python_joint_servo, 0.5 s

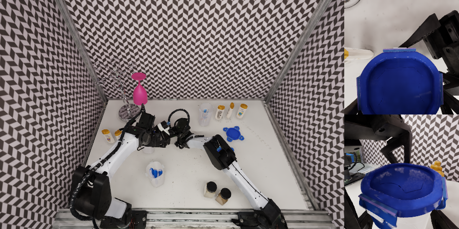R joints 40 163 118 61 -75 14, 359 205 96, -42 90 8, 91 42 3, 74. L joints -19 83 63 -45 -8 -14, 332 218 129, 43 0 -90, -5 -100 -3, 93. Camera -112 75 887, 63 2 -78, 1 -100 -2
right.servo_j([0.694, 2.842, 2.061, 1.069, -1.301, 0.239])
right.gripper.move(0.074)
left.servo_j([-0.335, 1.453, 1.106, -0.786, -0.145, -0.244])
left.gripper.move(0.093)

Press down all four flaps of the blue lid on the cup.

right.servo_j([0.692, 2.842, 2.061, 1.072, -1.304, 0.238])
right.gripper.move(0.068)
left.servo_j([-0.356, 1.476, 1.148, -0.797, -0.231, -0.259])
left.gripper.move(0.082)
